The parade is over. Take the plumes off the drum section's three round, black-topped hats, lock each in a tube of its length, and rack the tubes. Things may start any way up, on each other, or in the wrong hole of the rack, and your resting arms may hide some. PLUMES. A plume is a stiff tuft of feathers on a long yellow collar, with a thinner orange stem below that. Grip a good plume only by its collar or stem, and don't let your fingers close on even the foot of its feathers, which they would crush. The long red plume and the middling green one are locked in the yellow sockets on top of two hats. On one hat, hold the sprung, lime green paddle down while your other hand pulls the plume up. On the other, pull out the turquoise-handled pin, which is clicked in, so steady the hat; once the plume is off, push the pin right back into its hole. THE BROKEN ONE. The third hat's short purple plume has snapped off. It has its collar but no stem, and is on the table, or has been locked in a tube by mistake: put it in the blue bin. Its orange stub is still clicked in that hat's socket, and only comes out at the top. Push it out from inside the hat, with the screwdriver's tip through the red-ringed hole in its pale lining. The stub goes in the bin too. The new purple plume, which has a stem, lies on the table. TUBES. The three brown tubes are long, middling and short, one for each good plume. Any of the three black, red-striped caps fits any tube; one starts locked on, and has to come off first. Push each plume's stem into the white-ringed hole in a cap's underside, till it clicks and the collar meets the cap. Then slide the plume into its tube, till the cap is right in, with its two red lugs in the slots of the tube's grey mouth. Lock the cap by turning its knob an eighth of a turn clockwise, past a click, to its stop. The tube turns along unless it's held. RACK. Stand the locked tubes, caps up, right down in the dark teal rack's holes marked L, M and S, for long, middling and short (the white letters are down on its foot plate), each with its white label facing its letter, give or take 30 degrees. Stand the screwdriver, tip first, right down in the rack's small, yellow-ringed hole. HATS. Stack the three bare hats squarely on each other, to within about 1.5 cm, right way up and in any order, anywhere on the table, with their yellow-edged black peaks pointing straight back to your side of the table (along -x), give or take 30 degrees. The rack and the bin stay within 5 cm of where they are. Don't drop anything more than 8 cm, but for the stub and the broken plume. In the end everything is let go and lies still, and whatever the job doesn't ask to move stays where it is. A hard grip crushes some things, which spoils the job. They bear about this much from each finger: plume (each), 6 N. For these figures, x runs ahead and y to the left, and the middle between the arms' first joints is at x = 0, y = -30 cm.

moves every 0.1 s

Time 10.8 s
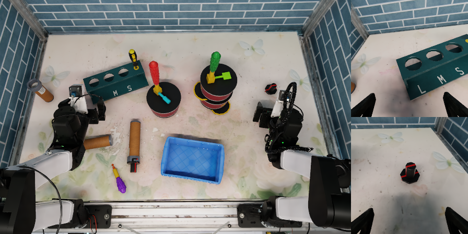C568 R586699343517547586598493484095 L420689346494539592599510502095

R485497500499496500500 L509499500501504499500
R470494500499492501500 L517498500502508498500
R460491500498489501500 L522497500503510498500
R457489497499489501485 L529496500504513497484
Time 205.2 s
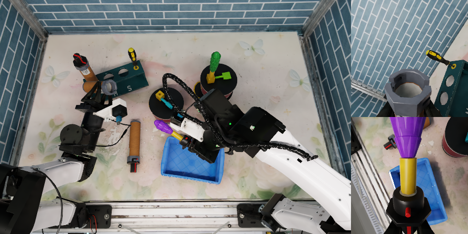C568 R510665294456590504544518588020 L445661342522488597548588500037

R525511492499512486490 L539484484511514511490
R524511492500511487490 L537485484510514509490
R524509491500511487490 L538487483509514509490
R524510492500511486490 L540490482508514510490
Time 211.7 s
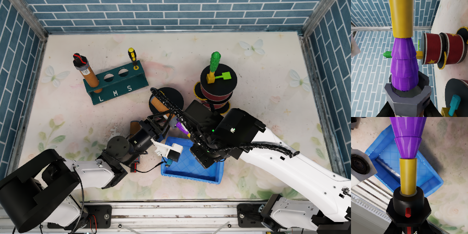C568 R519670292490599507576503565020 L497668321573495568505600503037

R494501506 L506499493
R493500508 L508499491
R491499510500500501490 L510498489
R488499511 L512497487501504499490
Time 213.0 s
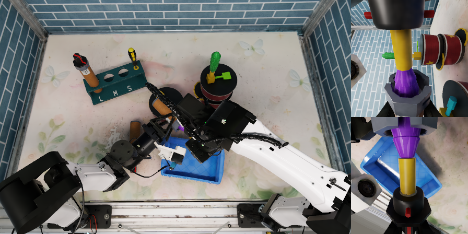C568 R517670294492600506576502565020 L498668319571496570504600502037

R508501490503500500490 L499495502501503499490
R507500491 L500496501
R505500492 L500497501
R503501495 L500497501
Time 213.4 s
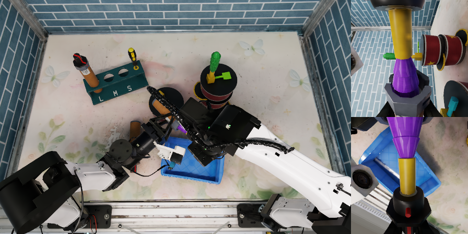C568 R518670293492599508575501566020 L498668319572495569504600503037

R503502495 L500497501
R503502495 L500497501
R503501496 L500497501
R502500497 L500498501
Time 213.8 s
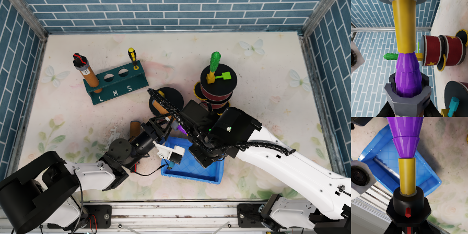C568 R519670292493599508576500565020 L498668320573495568504600503037

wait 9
R499501501 L501499500
R498501501 L502499499
R496501503 L504500497
R495501505 L505500494
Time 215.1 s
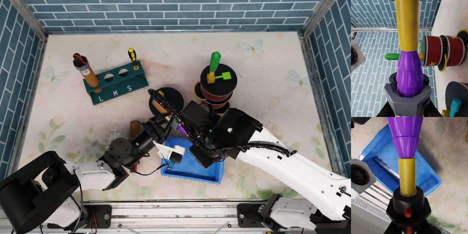C568 R519670292492599508576500565020 L498667320573494568505600503037

R494501507498499500490 L505500494
R492501509 L507500492
R491500510 L506500493
R491499509 L506500493
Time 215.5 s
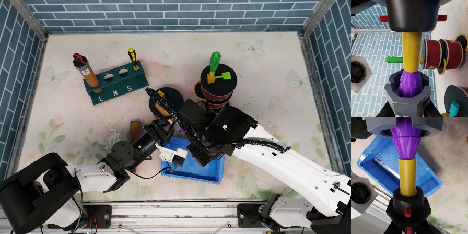C568 R518671293493599508576500565020 L500667317574494567505600503037

R491498509498499501490 L506500493
R491498510497499500490 L506500493
R491499510497499500490 L506500494
R494499507497498500490 L503500496
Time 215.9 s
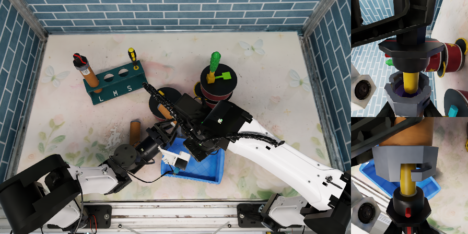C568 R516670296493599508576500565020 L502667315574494567506600503037

R497500503497498500490 L502501498
R498499502
R498499502
R498499502
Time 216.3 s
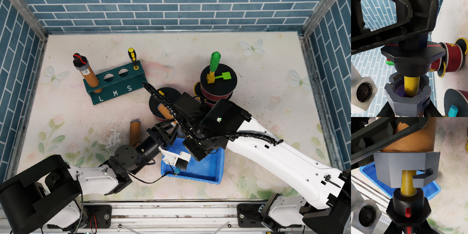C568 R515670296493599507575501566020 L502667315573494568506600503037

R498499502
R498500501
R500500500
hold
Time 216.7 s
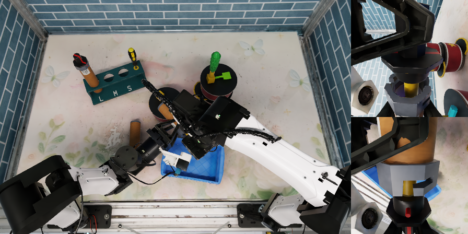C568 R515670297493600506575502566020 L503667315573494568506600503037

hold
hold
hold
hold
R497500502
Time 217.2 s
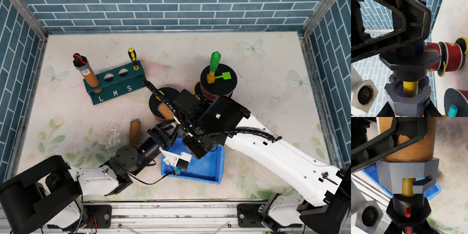C568 R515670297493600505575502566020 L503667315573494568505600503037

R495499504
R494498506501501501490
R495498505
R498499503
